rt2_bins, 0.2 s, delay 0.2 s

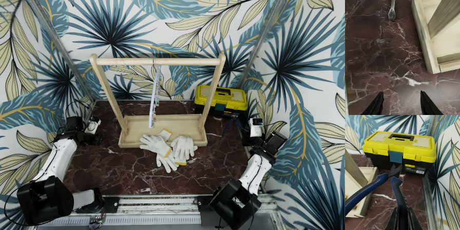R 303 -459 234, 91 5 -42, 6 -100 1, 13. L 312 348 146, 51 -8 -86, -19 -98 -3, 51. Camera -107 -60 888, 62 -2 -78, -1 -100 2

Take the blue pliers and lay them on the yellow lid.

0 148 128 130 130 128 119 255 142 130 124 127 126 128 114
